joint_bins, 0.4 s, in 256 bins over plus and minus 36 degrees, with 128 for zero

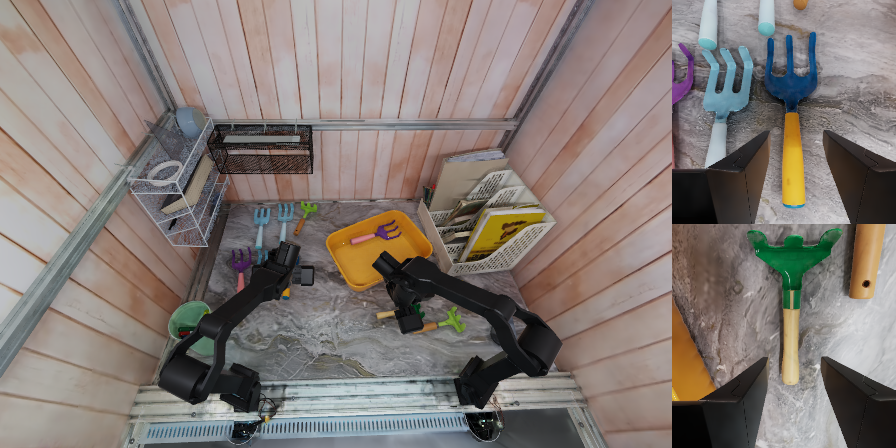R joints 41 90 64 -61 4 121, 220 -129 83, 9 -2 -100, -98 -18 -9, 37. L joints -22 82 48 -23 -17 -15, 341 222 92, 59 7 -80, 0 -100 -9, 38. Camera -111 67 892, 63 -2 -77, -2 -100 0

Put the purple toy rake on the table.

128 128 132 123 128 128 109 128 128 128 128 128 128 111
